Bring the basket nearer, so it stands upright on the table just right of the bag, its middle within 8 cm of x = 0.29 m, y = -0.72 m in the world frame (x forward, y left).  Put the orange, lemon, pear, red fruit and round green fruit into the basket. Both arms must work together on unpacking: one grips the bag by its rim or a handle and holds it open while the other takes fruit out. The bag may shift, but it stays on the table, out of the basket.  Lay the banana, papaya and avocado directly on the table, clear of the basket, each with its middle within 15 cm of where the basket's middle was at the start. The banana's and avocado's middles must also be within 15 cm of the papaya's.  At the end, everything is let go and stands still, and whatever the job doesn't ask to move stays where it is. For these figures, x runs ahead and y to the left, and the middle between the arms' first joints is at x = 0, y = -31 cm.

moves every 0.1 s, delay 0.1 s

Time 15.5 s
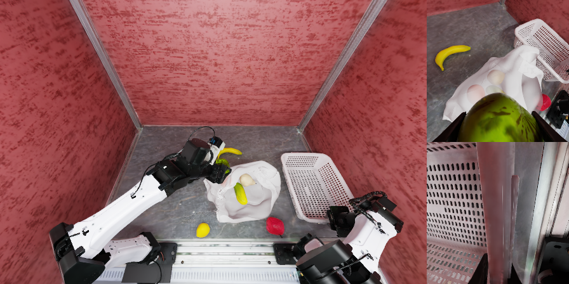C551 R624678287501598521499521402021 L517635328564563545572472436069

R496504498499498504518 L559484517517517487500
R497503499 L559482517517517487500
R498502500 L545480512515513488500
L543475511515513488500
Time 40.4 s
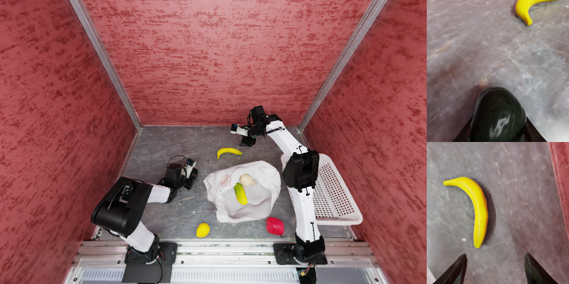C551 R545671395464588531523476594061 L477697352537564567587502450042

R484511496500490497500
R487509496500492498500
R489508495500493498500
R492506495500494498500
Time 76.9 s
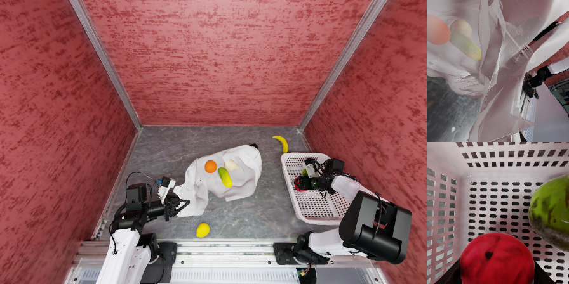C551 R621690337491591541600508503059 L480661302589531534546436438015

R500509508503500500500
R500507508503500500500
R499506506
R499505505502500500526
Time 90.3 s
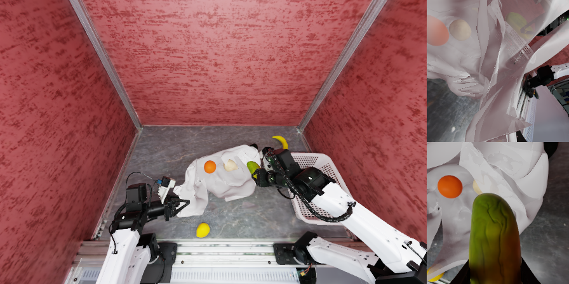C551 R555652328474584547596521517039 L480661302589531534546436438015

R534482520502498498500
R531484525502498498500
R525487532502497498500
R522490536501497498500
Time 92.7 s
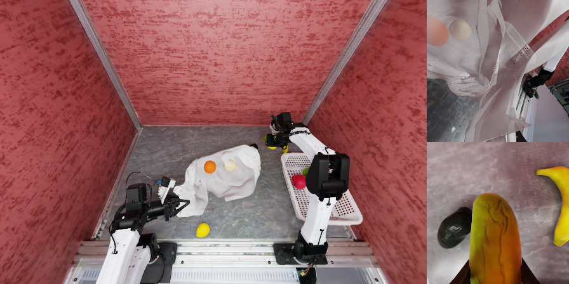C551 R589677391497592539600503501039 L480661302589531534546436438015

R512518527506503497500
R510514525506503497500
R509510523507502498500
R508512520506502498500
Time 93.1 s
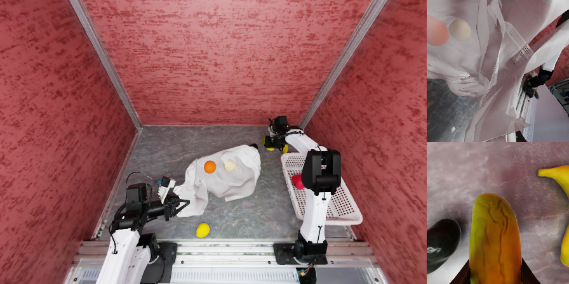C551 R590685395499592538600501499039 L480661302589531534546436438015

R507511517505502498500
R507512513503502498500
R507513511502502499500
R506514510
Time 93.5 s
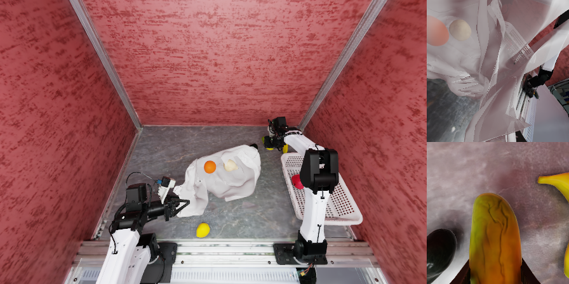C551 R591688398500591541600500499039 L480661302589531534546436438015

R506514510
R506514509
R506514509
R507512508
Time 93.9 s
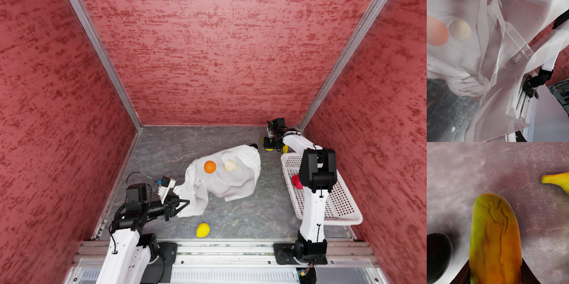C551 R591691399500591541600500499039 L480661302589531534546436438015

R506509508
R506507507
R506505507502502499526
R506505507502502499526
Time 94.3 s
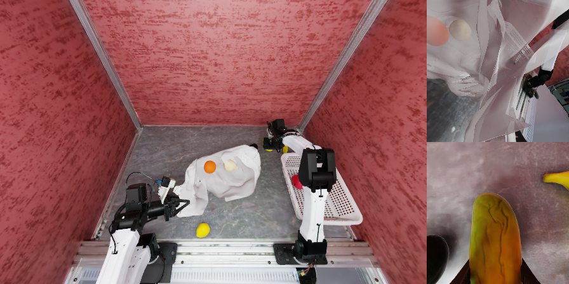C551 R591692399500591541600500499044 L480661302589531534546436438015

R506505507502502499515
R505505505
R504504503
R502501502
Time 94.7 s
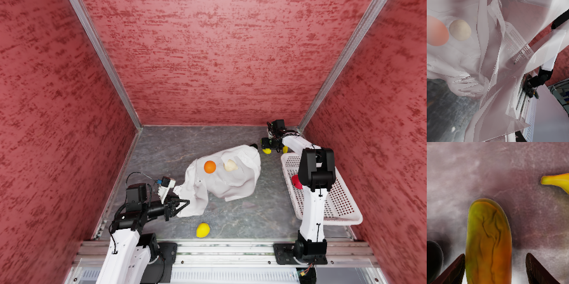C551 R592693400501590543600499498063 L480661302589531534546436438015

hold
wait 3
R500491498
R500483497
R500469493500499500500
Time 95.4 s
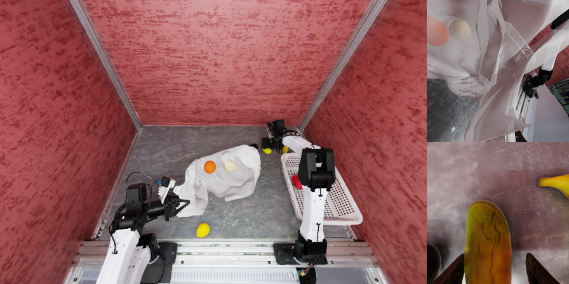C551 R593694401502590543600499498063 L480661302589531534546436438015

R500454490501498500500
R500440487504497500500
R500429485507495500500
R500427481509494499500
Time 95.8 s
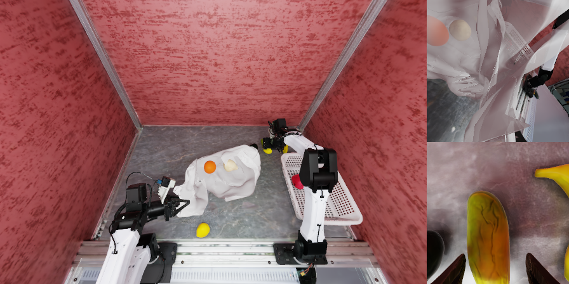C551 R593688397502591541600499498063 L480661302589531534546436438015

R499436474507492499500
R498449467505492499500
R497455464504491499500
R494458460504491500500
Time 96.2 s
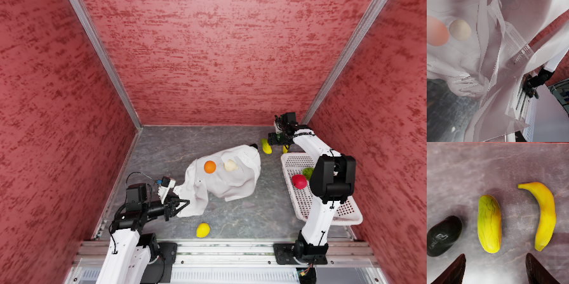C551 R594671391502588548600497501063 L480661302589531534546436438015

R492457460506491500500
R490460458506491500500
R489464457507490500500
R486469456507490500510
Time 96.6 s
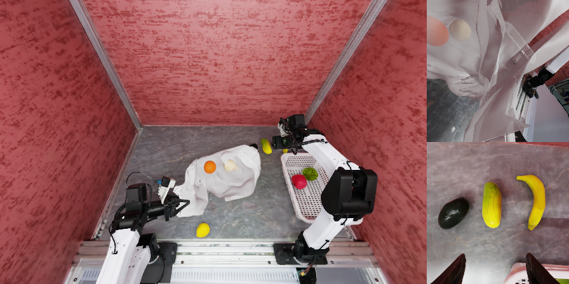C551 R594663380501586550600495506063 L480661302589531534546436438015

R484473455507490500510
R482476457508490501523
R479477459508490501518
R474480459508489501509
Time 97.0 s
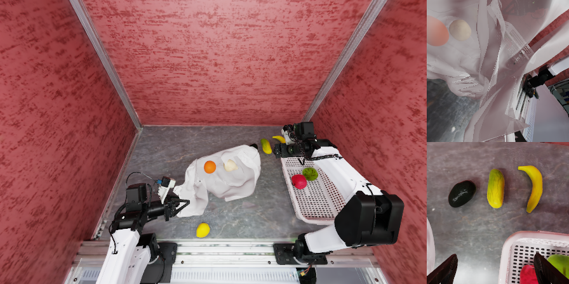C551 R593657364500584554599494511086 L480661302589531534546436438015

R472482460508489500500
R471485460508490500500
R471486460508491500500
R469488463508492500500
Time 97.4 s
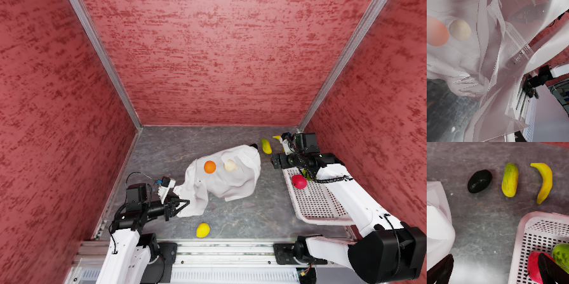C551 R586655351495582557598493520090 L480661302589531534546436438015

R469489465508493500500
R466492469508494500500
R464493473508495500500
R462494479508496500500
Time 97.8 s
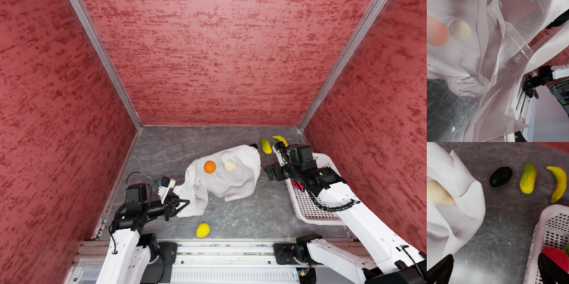C551 R575654339490579561595490529090 L480661302589531534546436438015

R461494484508497500500
R461496489508498500500
R461497493509499501500
R462501498508499501500
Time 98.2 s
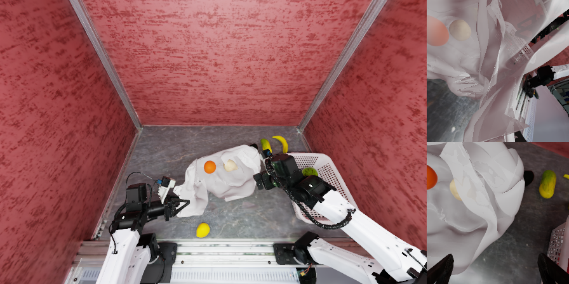C551 R562655333486577563592487536090 L480661302589531534546436438015

R461505501508499501500
R462509504508499501500
R462511505509498502500
R466516510510498503500
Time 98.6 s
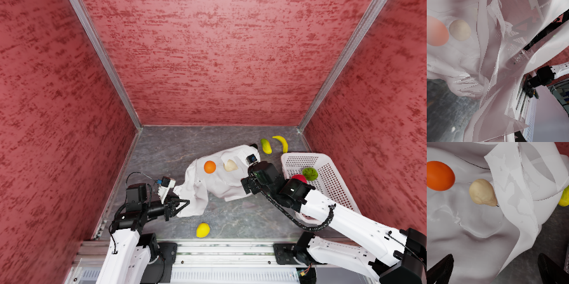C551 R547660332485574565590483540090 L480661302589531534546436438014

R469518515510497503500
R474520521510496503500
R476519525510495504500
R482507520510495504500
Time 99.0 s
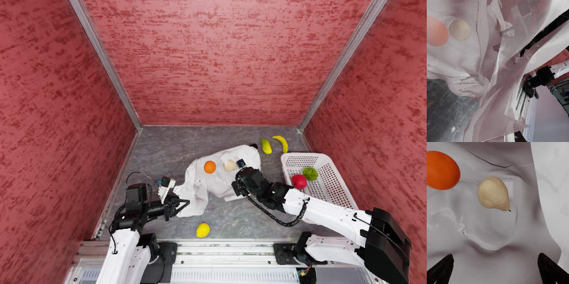C551 R540672335484572567589480542090 L480661302589531534546436438014

R485504521509495504500
R487501521509495505500
R489506521508495504500
R491504514506494503500
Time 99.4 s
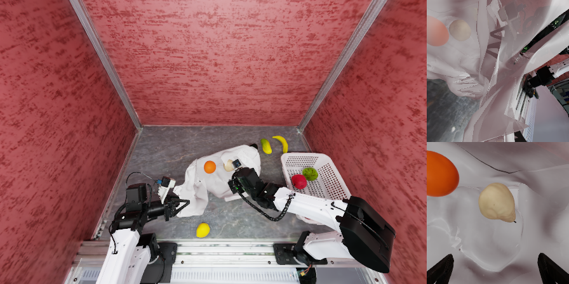C551 R537678341482568571588478543090 L480661302589531534546436438014

R490501512505495503500
R490497511504495504500
R491500510504496503500
R493500509503496503500
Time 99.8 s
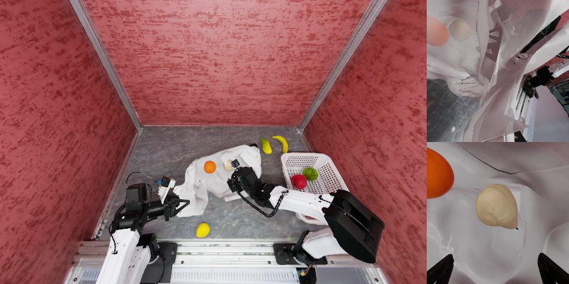C551 R536681345480566572587478544090 L480661302589531534546436438014

R493499508503496502500
R494499507502496502500
R494500507502496502500
R494500506502497502500
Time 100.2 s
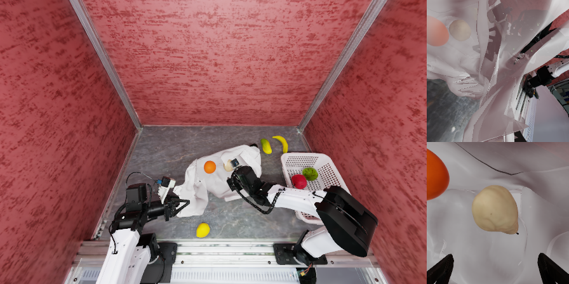C551 R536684347480566572587478545090 L480661302589531534546436438014

R493497504502497502500
R493494502503497502500
R493492502503497502500
R494493501502497502500
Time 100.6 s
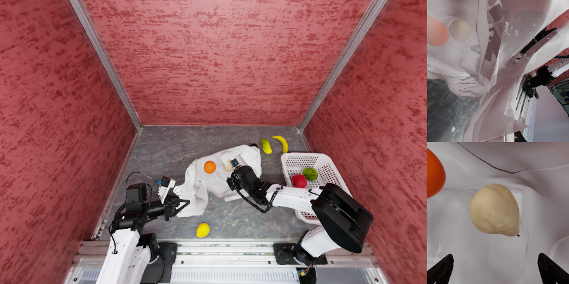C551 R536685348479566573586478545090 L480661302589531534546436438014

R495494501502497502500
R495494500501497502500
R496495500501498502500
R497496500
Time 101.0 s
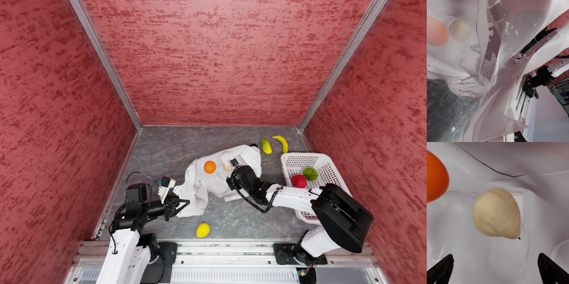C551 R535684349478565573586478546090 L480661302589531534546436438014

R498496500
R499496500
R500497500
R500497500
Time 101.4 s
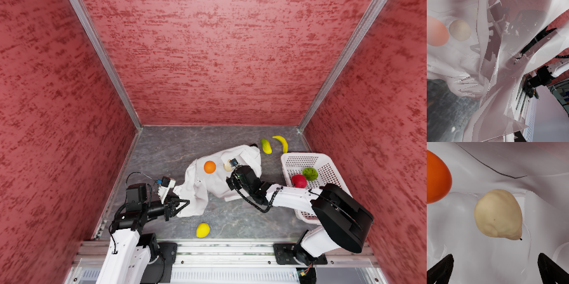C551 R534684349477565573586479547090 L480661302589531534546436438014

R500497500
R500497500
R500497500
hold
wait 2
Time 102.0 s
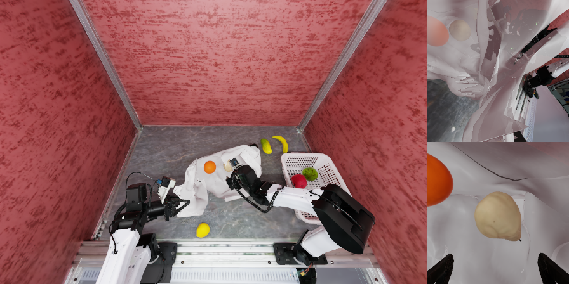C551 R534683349476564573586479547090 L480661302589531534546436438014

hold
R500501501
R500502502
R495506515
R491509526
R490509527
R489509526
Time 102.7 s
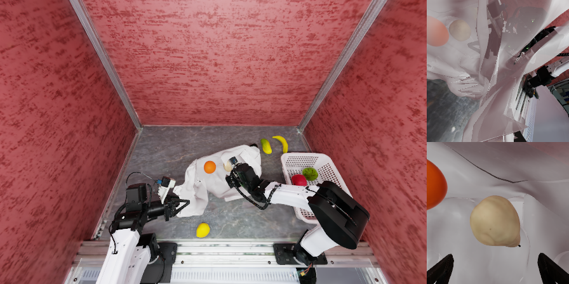C551 R534685353477564573586479546090 L480661302589531534546436438014

R488507523
R487507524
R490507518
R492507514
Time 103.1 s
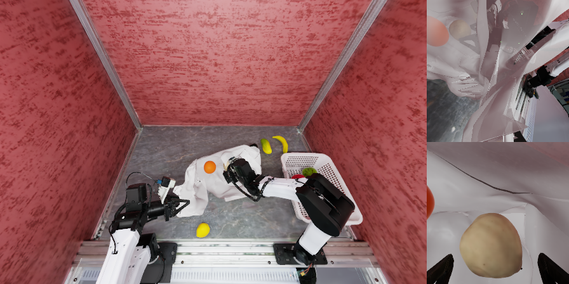C551 R531686359477564573586478546090 L480661302589531534546436438014

R492507513
R492507514
R492507514
R493507512
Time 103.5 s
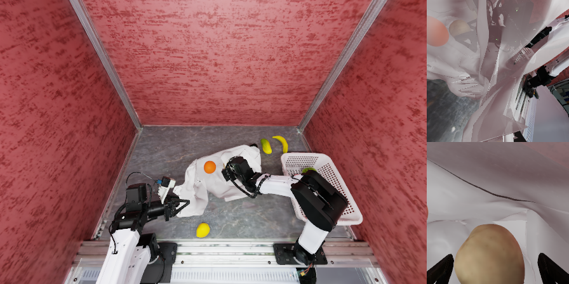C551 R530687362477564573586478546090 L480661302589531534546436438014

R493507512
R494508512
R495507510
R496506508
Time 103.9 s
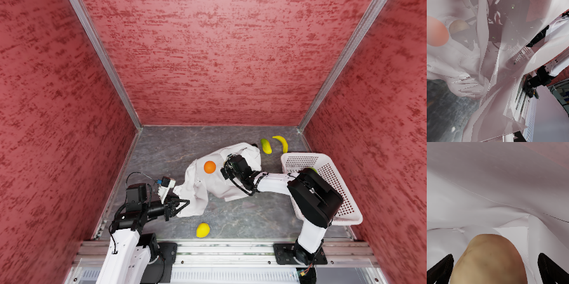C551 R529687364477564573586478546090 L480661302589531534546436438014

R497505506
R497505505
R497506504
R497506504
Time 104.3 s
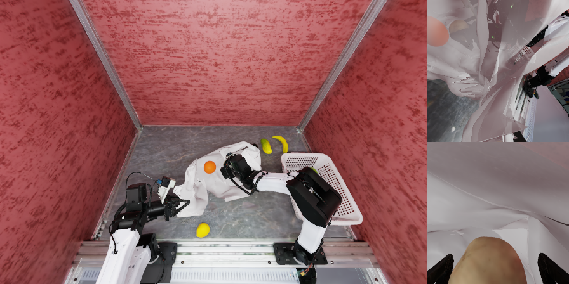C551 R528688365477564573586478546090 L480661302589531534546436438014

R498505504
R499503502
hold
hold
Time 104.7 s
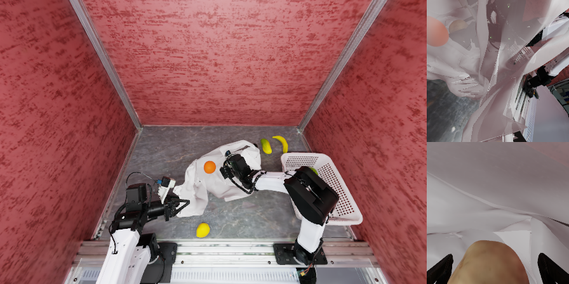C551 R528689366477564573586479546090 L480661302589531534546436438014

hold
R500501500500500500495
R500500500500500500495
R500500500500500500494
R500500500500500500494
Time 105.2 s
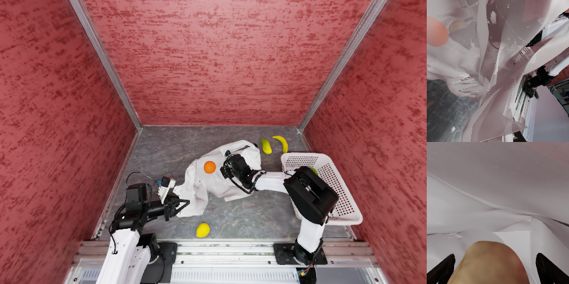C551 R528689366477564573586479546086 L480661302589531534546436438014

R500500500500500500494
R500500500500500500494
R500500500500500500494
R500500500500500500494
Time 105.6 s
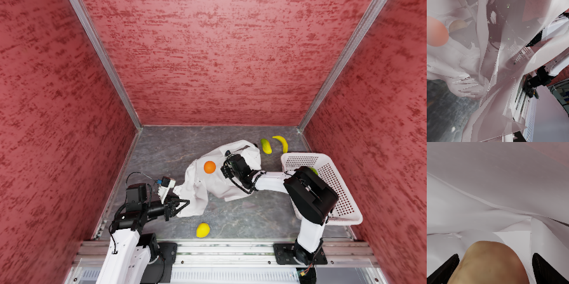C551 R528689366477564573586479546077 L480661302589531534546436438014

R500500500500500500494
R500500500500500500494
R500500500500500500494
R500500500500500500494
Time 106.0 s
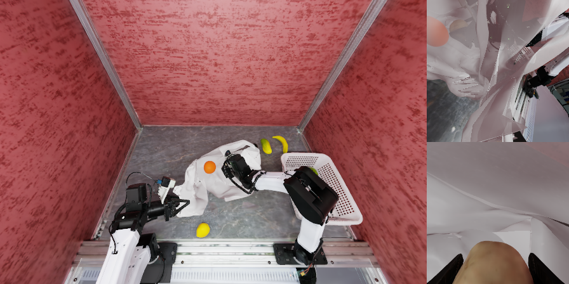C551 R528689366477564573586479546068 L480661302589531534546436438014

R500500500500500500494
R500500500500500500494
R500500500500500500494
R500500500500500500494
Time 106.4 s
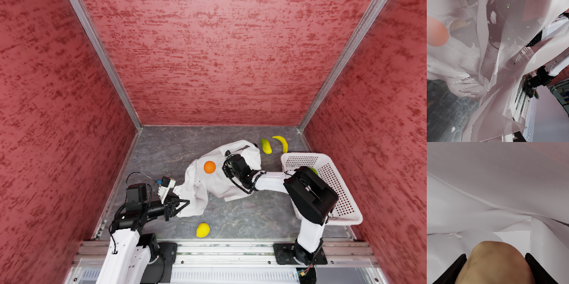C551 R528689366477564573586479546060 L480661302589531534546436438014

R500500500500500500494
R500500500500500500494
R500500500500500500495
R500500500500500500495
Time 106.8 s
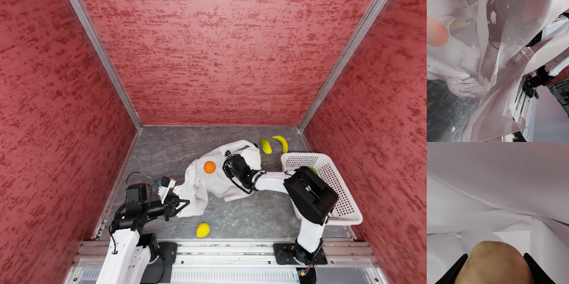C551 R528689366477564573586479546058 L480661302589531534546436438014

R500498497500500500507
R501497494
R503490481
R505483469
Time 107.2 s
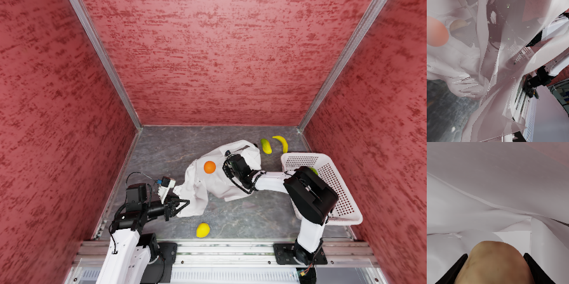C551 R528689366477564573586479546058 L480661302589531534546436438014

R503474460
R497467457
R494464461499504500500
R497467463497507499500
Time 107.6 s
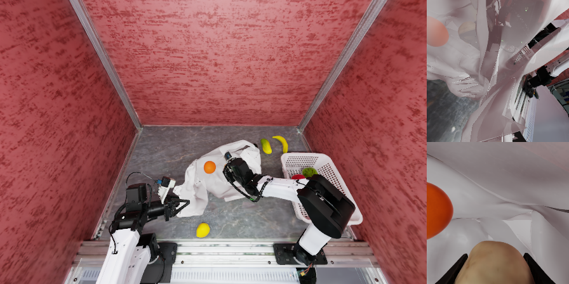C551 R526681356474563573585479548058 L480661302589531534546436438014

R505469466495509498500
R510464469495509498500
R519461471495510498500
R524461471495510498500
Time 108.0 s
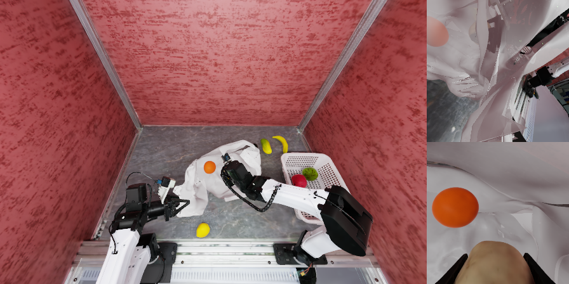C551 R524673347476566571586481547058 L480661302589531534546436438014

R531465471495509498500
R536469470494509497500
R541473472494509497500
R543475474495508497500
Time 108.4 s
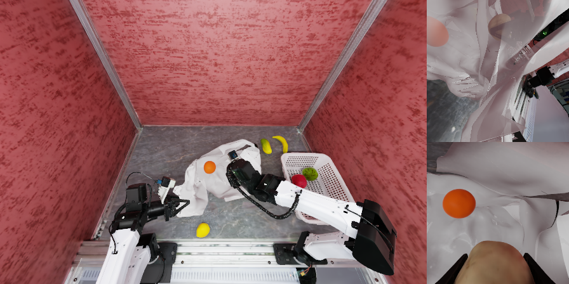C551 R531660340480569570590484541058 L480661302589531534546436438014

R547479478495508497500
R551483481495508497500
R554488485494508497500
R554491485494507498500
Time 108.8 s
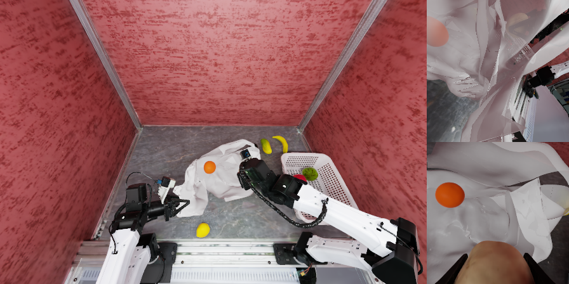C551 R543652334485571569592485536058 L480661302589531534546436438014

R552497485493505498500
R551502485493504497500
R550508485492503497500
R548513485491502497500
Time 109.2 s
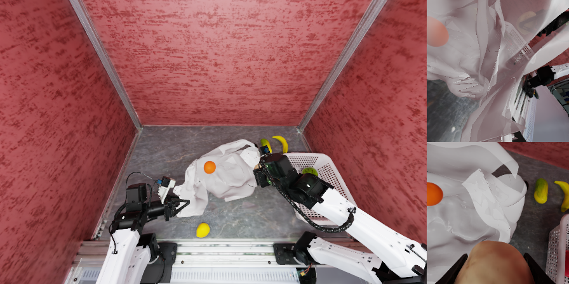C551 R559648334491573568595487527058 L480661302589531534546436438014

R547514486492501497500
R544514486492500498500
R543515487492499498500
R541515487492499499500
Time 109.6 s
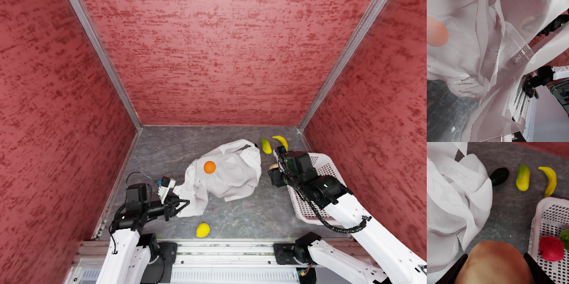C551 R576650333497576564597487520058 L480661302589531534546436438014

R539517487493498499500
R536518487493498500500
R535519488493497500500
R534519490493497501500
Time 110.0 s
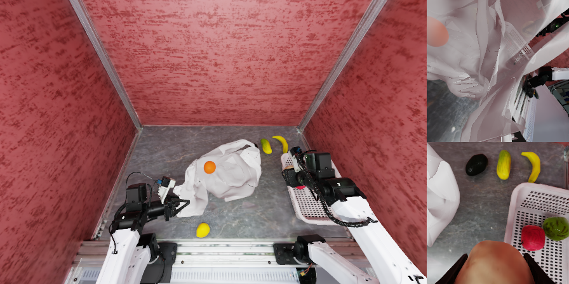C551 R592653332502580561598487514058 L480661302589531534546436438014

R533520491493497501500
R531523491493497501500
R530524492493497501500
R530523493494497502500
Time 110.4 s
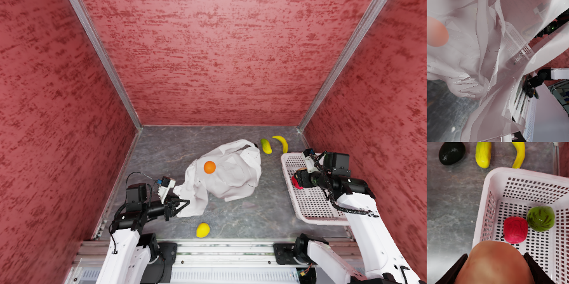C551 R607658331505583556599488510058 L480661302589531534546436438014

R530523495495498502500
R530523496496498502500
R528524498497498501500
R527526498497499501500
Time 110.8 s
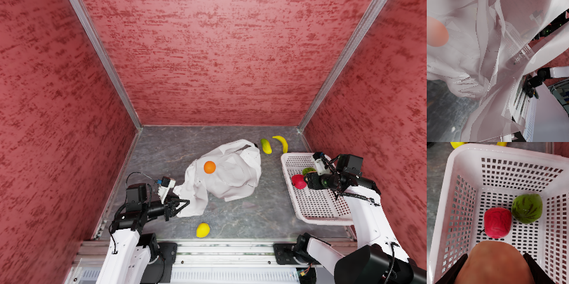C551 R620664330506586550599489507058 L480661302589531534546436438014

R525530499497499501500
R525532499497500502500
R521535501497500502500
R515535502498500502500
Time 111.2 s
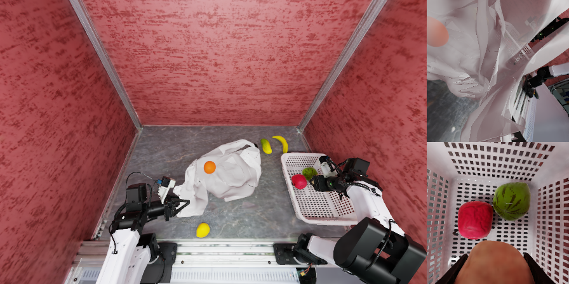C551 R632673331508589546599489503058 L480661302589531534546436438014

R507527502499499501500
R502523502
R501520502500500501500
R499521501
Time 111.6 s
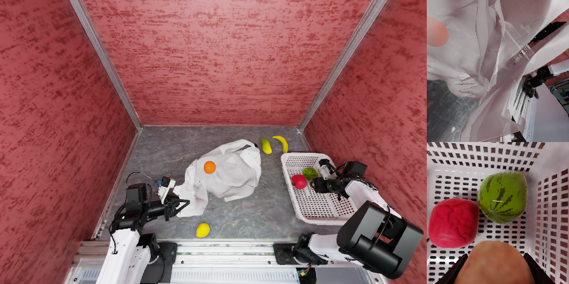C551 R636682332508589544599489503058 L480661302589531534546436438014

R498517499
R497515498
R496513497
R495515496
